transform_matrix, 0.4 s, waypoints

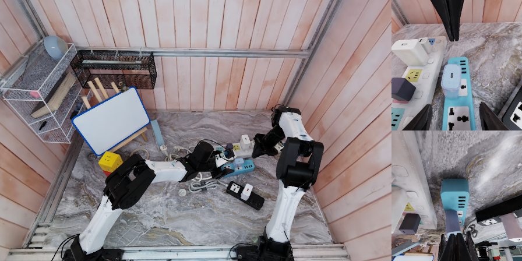R 375 -327 102, -10 41 -91, -97 -23 1, 0. L 348 -212 72, 26 -85 -45, -97 -23 -12, 57. Camera -115 -43 872, 64 -2 -77, -2 -100 1
right matrix: 0.204 -0.974 -0.102 0.375 -0.885 -0.228 0.406 -0.327 -0.418 0.008 -0.908 0.102; gripper: 0.000
left matrix: -0.002 -0.966 0.259 0.348 -0.467 -0.228 -0.854 -0.212 0.884 -0.123 -0.451 0.072; gripper: 0.057

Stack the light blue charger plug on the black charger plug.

right matrix: 0.205 -0.974 -0.101 0.375 -0.885 -0.228 0.405 -0.327 -0.418 0.007 -0.909 0.102
left matrix: -0.039 -0.960 0.278 0.354 -0.420 -0.236 -0.876 -0.222 0.906 -0.151 -0.394 0.091; gripper: 0.058
